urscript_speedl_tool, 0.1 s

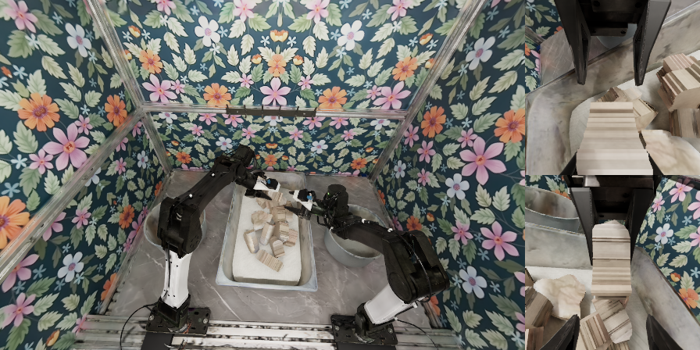R 119 662 493, -87 22 44, 34 -38 86, 56. L 39 647 515, 75 66 -1, -34 37 -87, 36. Camera 865, 1 72 69, 100 -1 0

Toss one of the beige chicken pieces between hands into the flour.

speedl(in_tool([0.000, 0.000, 0.000, 0.00, 0.00, 0.00]), a=5) # right
rq_move(100) # right
speedl(in_tool([-0.004, 0.000, 0.002, -0.01, -0.01, -0.04]), a=5) # left
rq_move(159) # left
